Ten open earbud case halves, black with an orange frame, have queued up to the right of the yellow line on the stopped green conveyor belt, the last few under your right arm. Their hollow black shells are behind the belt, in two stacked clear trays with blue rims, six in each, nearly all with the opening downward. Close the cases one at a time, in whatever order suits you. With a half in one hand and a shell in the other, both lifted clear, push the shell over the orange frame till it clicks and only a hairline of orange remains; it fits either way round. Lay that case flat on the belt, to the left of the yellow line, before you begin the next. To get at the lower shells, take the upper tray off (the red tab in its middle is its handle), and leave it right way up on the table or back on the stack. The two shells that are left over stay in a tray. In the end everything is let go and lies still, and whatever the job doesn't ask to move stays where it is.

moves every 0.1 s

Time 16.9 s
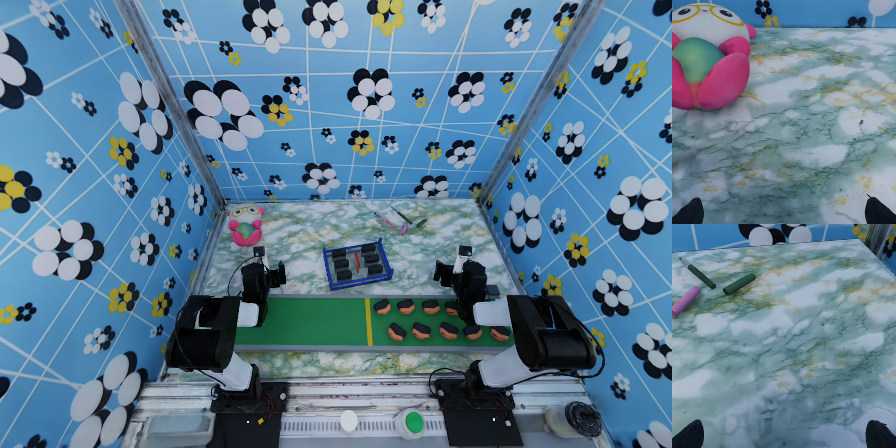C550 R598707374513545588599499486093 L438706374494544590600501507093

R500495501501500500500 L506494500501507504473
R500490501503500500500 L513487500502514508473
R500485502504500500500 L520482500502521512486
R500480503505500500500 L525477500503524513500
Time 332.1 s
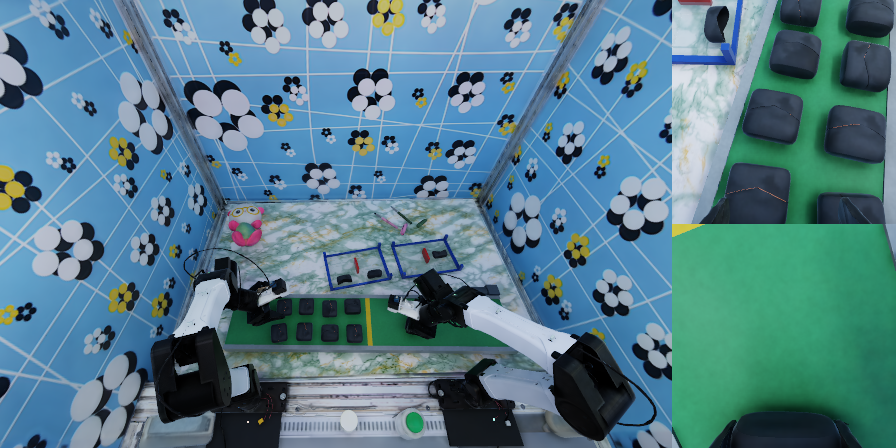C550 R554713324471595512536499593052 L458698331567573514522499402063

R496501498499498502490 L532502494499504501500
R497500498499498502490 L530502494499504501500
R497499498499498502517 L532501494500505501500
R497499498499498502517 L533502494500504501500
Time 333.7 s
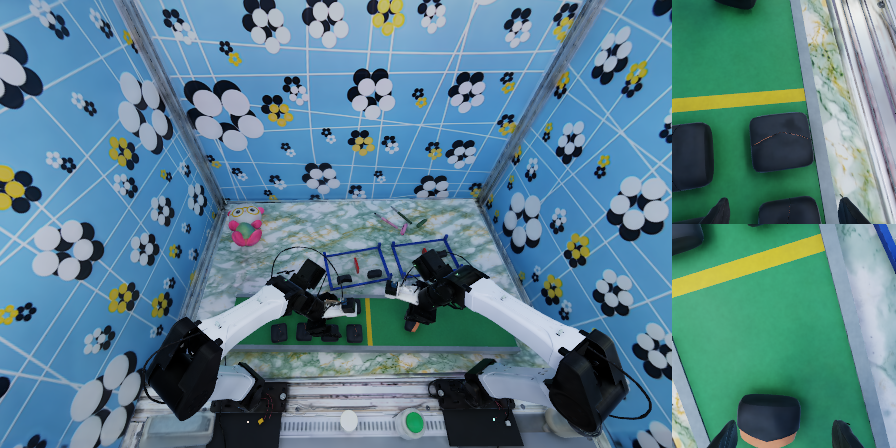C550 R551698330470595509529500596046 L502699317563576485487492401063

R497490526497492496485 L548493507505503496500
R494493530498490496500 L550493507505503495500
R494495533498489497500 L551493507506503495500
R493498534498488497500 L550494506506503495500
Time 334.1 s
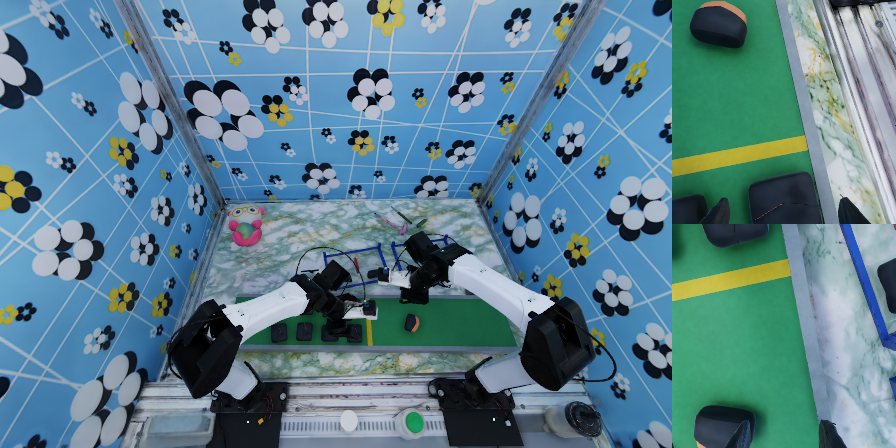C550 R548698341473596505520501598039 L516700316562576481480492402063

R492502535498487497500 L552494508506503494500
R491504535498487496500 L552495509505502494500
R490506535498486496500 L553495510505503493500
R490509534498486496500 L554495511505503493500
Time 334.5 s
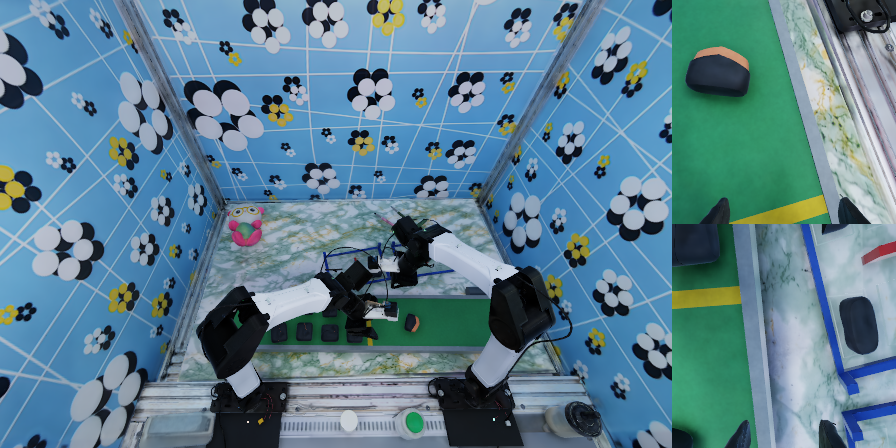C550 R543700353475597501509501600039 L528701317561576478475492403063

R490511533499486496500 L554496513505503493500
R491512530499486495500 L552496513505503492500
R496508520499490496500 L539495510504502493500
R497507514499491495500 L534495510504502493500
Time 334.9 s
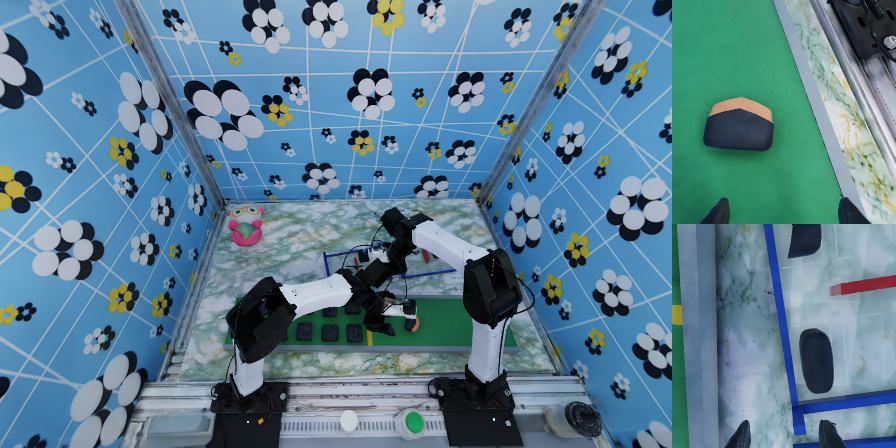C550 R538705365477597499495500600039 L541704320561575476470494405063

R498506509499492495500 L531495510503502493500
R497507510499492494500 L532495510503502493500
R498509508499493494500 L528496507503502493500
R499507504499494494500 L525494504503503493500
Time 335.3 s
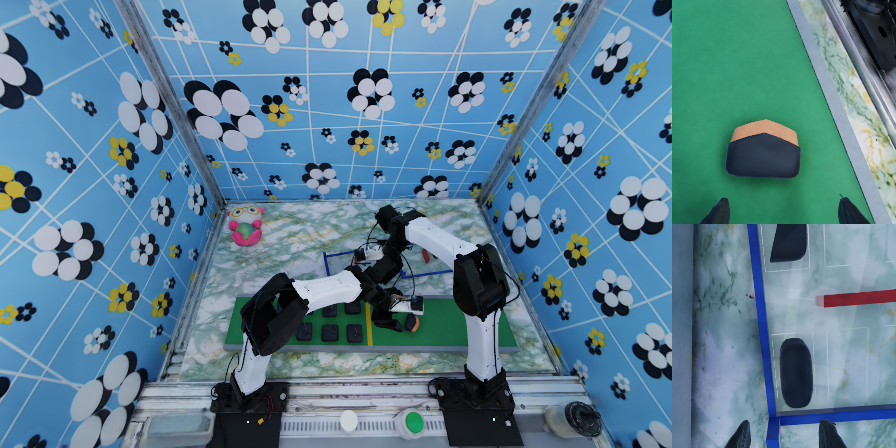C550 R536707369479598498488499599039 L547705323562575476470495405063

R500505503499495495500 L523493503503503493500
R501503502499496495500 L523492503503503493500
R501503503499496496500 L521492502502503493500
R501504502499497496500 L520493502502503493500
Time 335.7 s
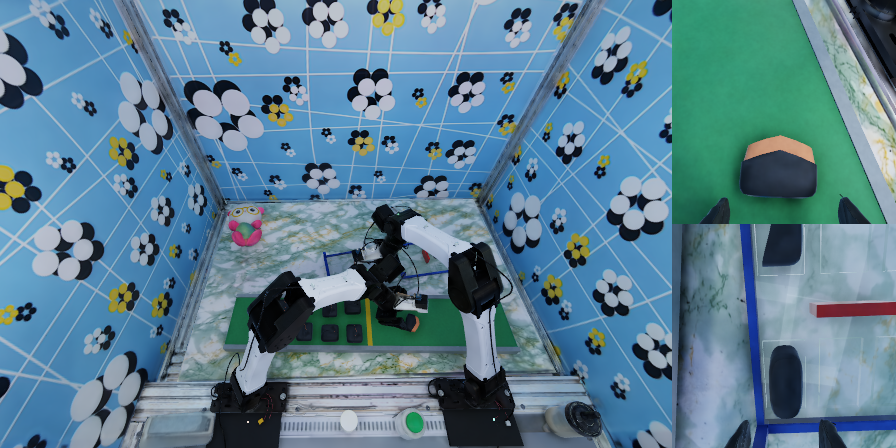C550 R534709371480598498484499599039 L550706325562575476469496405063

R501505502498497495500 L520493501502503494500
R501503501498497495500 L517493499502503494500
R502502499498498496500 L515492498502503494500
R505501496498499496500 L512492497502503494500
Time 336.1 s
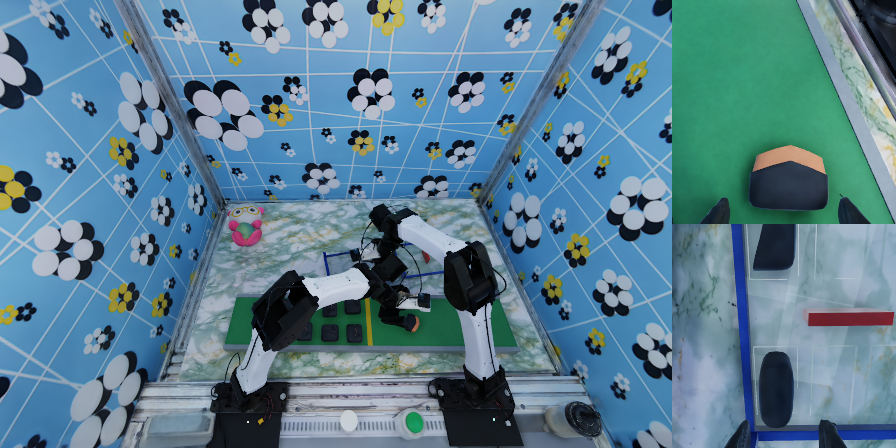C550 R533710372481598498482499598039 L552706326562575476469496405063

R506500496498499496500 L511492497502503494500
R506500496498500496500 L511492497502503494500
R506500496498500496500 L511492497502503494500
R504500497498500497500 L511492498501502494500
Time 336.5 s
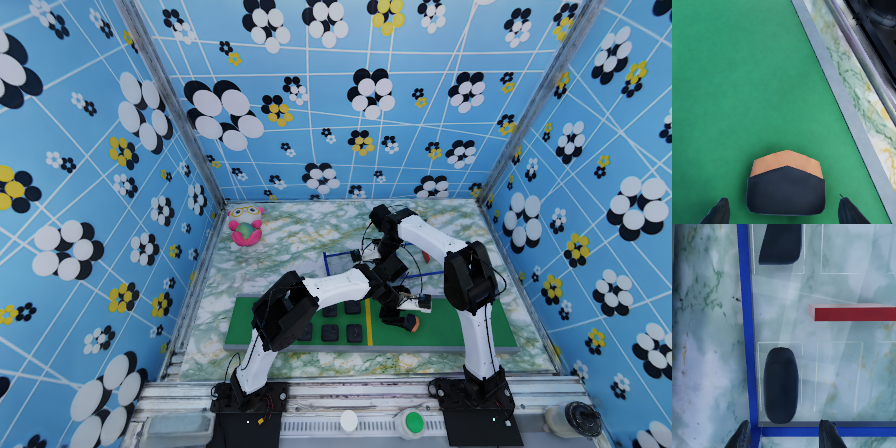C550 R534710372483598497481500598039 L553706325563574476467497406063

R502500498 L509493500501502495500
L506495501501501497500
L503497501
hold
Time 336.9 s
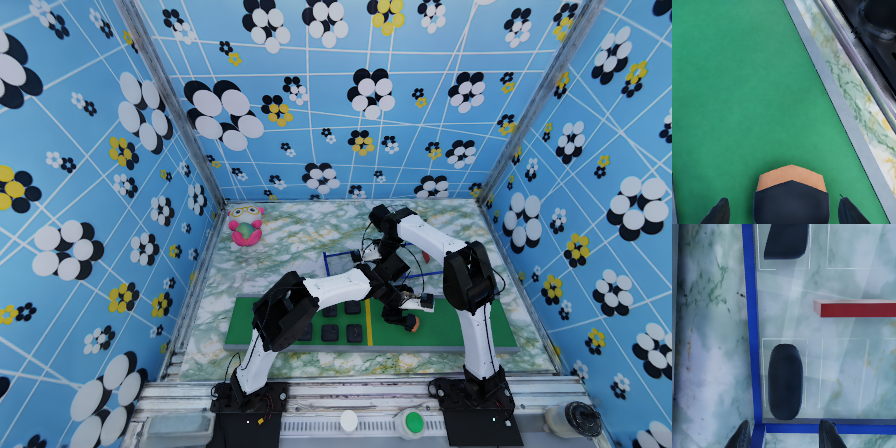C550 R534710371484599496481501598039 L555704325566572476466499406063

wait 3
R499507500 L498506498
R498513499 L497510496500501500500
R498514499 L497510496
R499517498 L496516496
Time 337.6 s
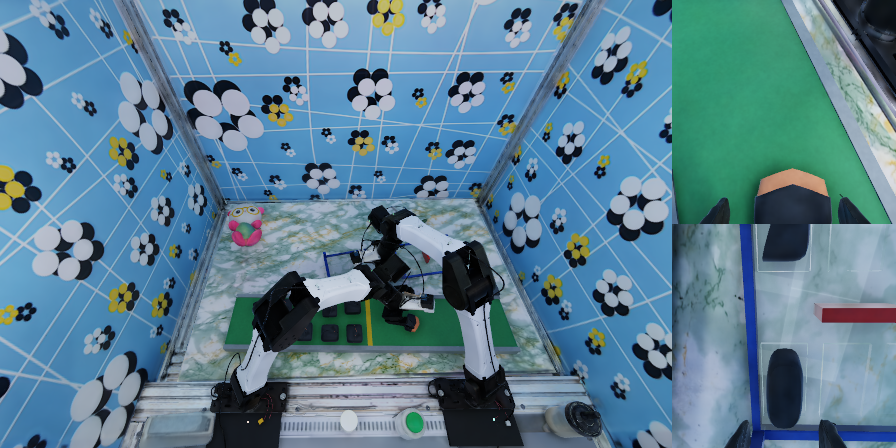C550 R534711371484599496481501598039 L556704325566571476466501406063

R500517499 L495518497
R500516500 L495520497
R501515500 L495520497
R501512500 L495515497
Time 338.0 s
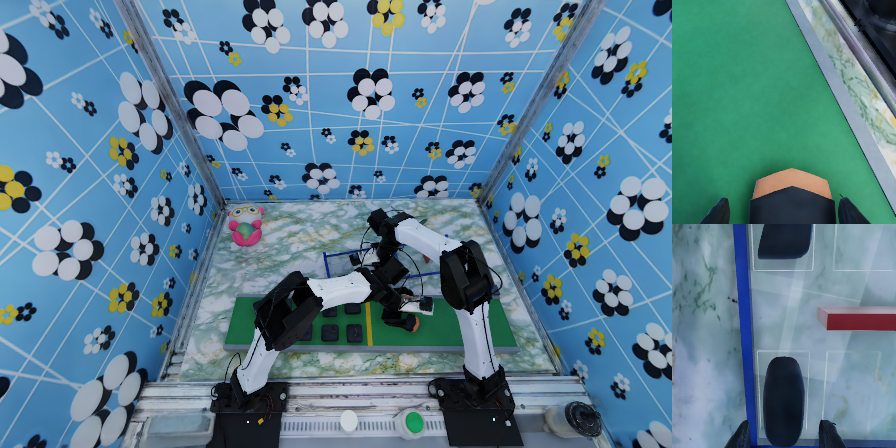C550 R534715371484599496481501598039 L556708325566571476465500406063

R501511499 L495513498
R501512499 L495514497
R501512498 L495515497
R501511498 L494515497498500503500
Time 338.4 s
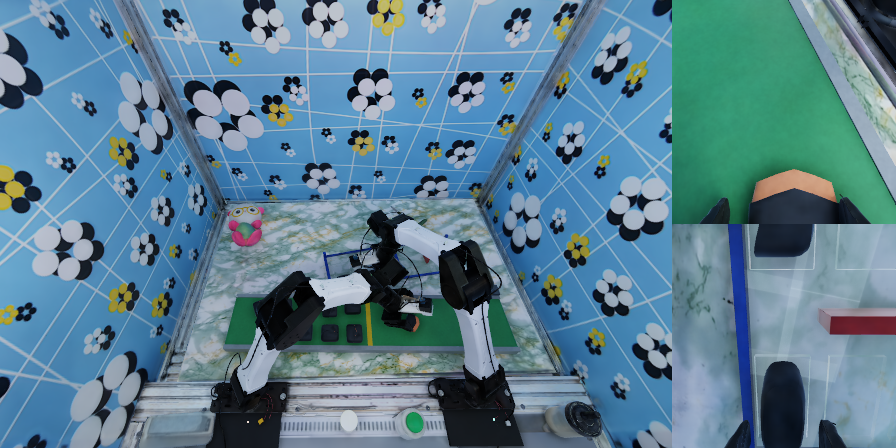C550 R534717371484599496481501598039 L556709325567571476465501406063

R501510498 L494513497
R501508499 L494510497
R502507498 L495508497
R501506498 L495507497
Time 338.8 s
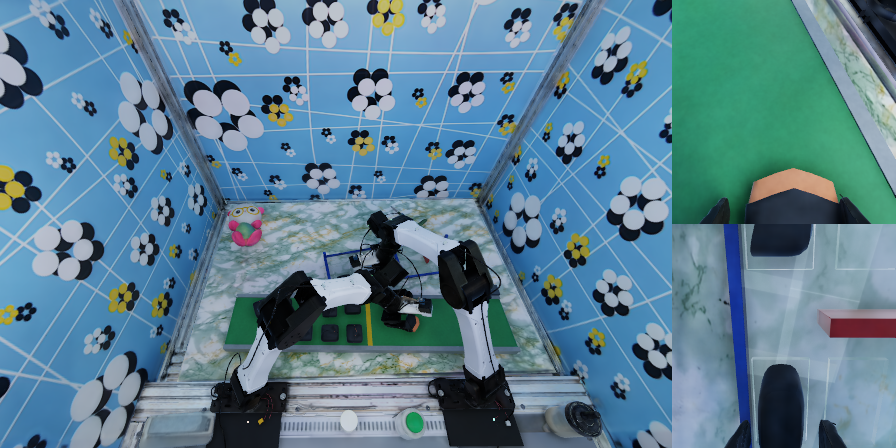C550 R534717371484599496481501598039 L556711325566571476465500406063

R502506498 L495507497
R502506497 L495507497
R501505498 L496506498
R501502499 L497504499
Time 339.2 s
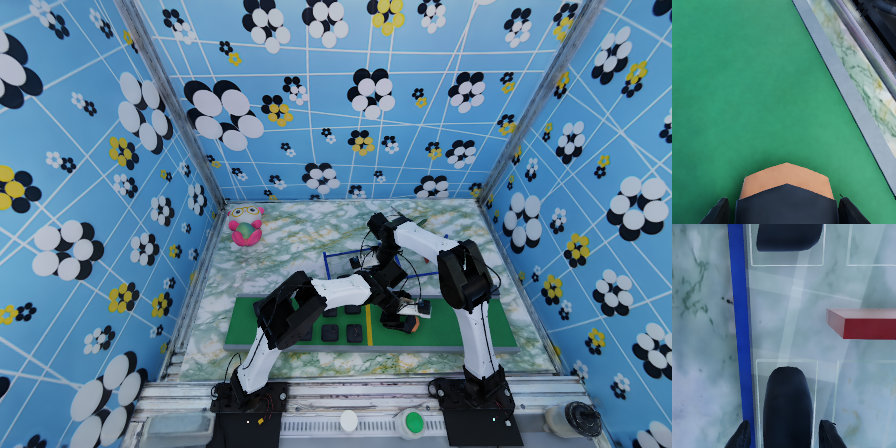C550 R534719371484599496481501598039 L555712324565572475465499406063

L499502500
hold
hold
hold
hold
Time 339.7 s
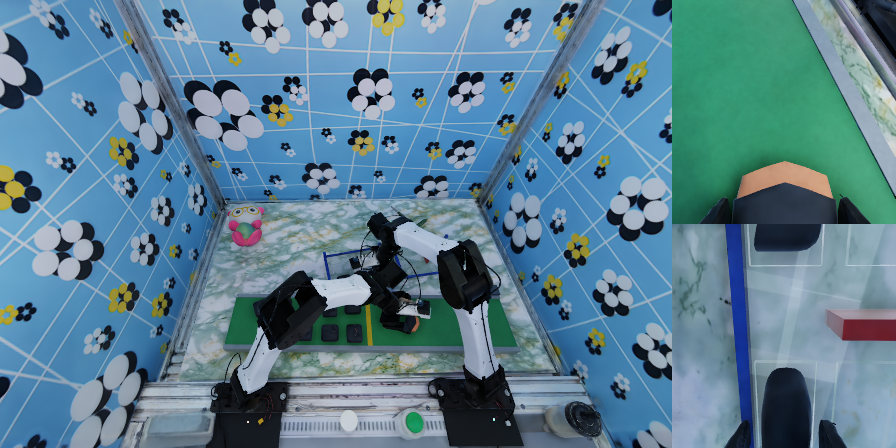C550 R534719371484599496481501598039 L555712324565572475465499406063

R500499500500500500473 L500500500500500500475
R500499500500501501473 L500500501500500500475
R500499500500501501486 L500499500500500500486
R500499500501500500489 L500499500500500500486
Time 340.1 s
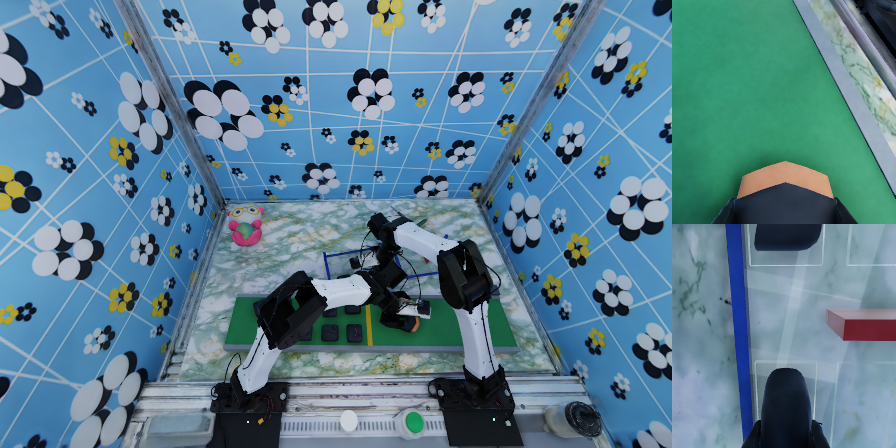C550 R534719371484599496481501598024 L555713324565572475465499406052

R499499500501500500489 L500499500500500500486
R500499500500500501489
R500493500 L500494500
R500488500 L500488500
R499479500 L500479500
R499469499 L500470500
R497462498497506504490 L496464502501498499490
R496459497494513508490 L494459504502496497490
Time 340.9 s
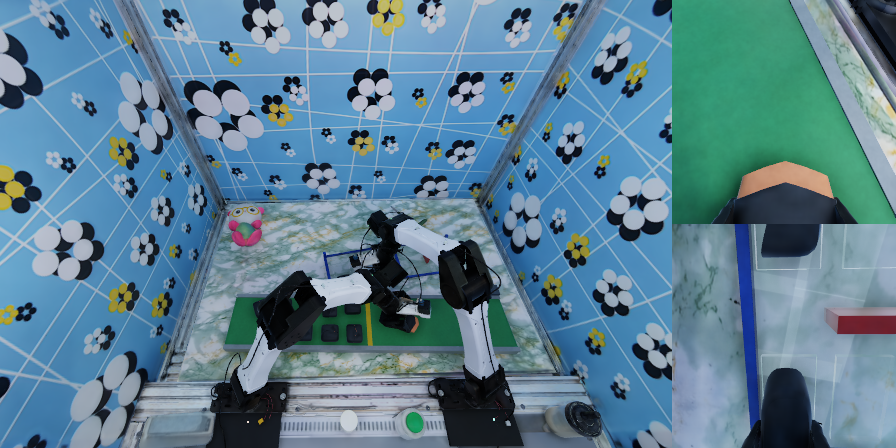C550 R534715370484598493483504598024 L554710323563573473465496406052

R494459493491518511490 L488457506503493495490
R493459491488521513490 L483461508503490495490
R490460489487521513490 L476470511502486495490
R487461487486521514490 L475476516502483495490
